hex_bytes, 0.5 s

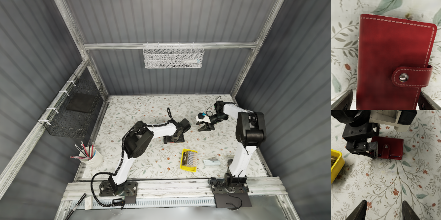R 218 775 495, -75 65 -6, -8 0 100, 45. L 44 860 442, -4 97 24, 100 2 9, 88. Camera 876, -1 77 64, 100 1 0

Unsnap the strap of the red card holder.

8028007FE8008008008A78827E66D46A876A822240
